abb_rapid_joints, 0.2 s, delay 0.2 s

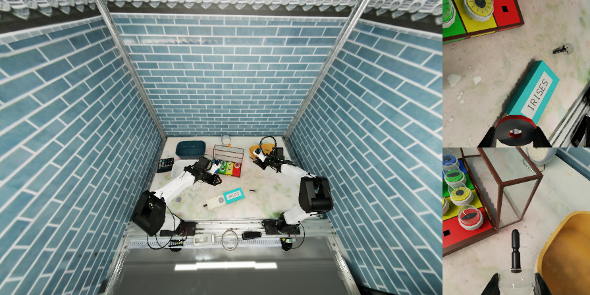R joints 2 94 55 -10 -32 -41, 406 -201 115, 54 56 -63, 78 -62 12, 30. L joints -29 82 54 -34 31 -10, 243 68 126, 10 -64 -76, -49 -70 52, 33. Camera -107 61 891, 63 -1 -77, -1 -100 1
T_ROB_R: MoveAbsJ [1.6,93.8,55.3,-9.6,-32.5,-40.6], vmax, fine, tool0;
T_ROB_R: g_MoveTo 30.3;
T_ROB_L: MoveAbsJ [-29.4,82.3,54.4,-34.5,30.8,-9.9], vmax, fine, tool0;
T_ROB_L: g_MoveTo 33.2;

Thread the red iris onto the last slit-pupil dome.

T_ROB_R: MoveAbsJ [5.7,90.5,52.8,-6.3,-41.2,-49.1], vmax, fine, tool0;
T_ROB_R: g_MoveTo 19.3;
T_ROB_L: MoveAbsJ [-25.6,84.5,53.2,-16.9,42.2,-18.8], vmax, fine, tool0;
T_ROB_L: g_MoveTo 23.3;
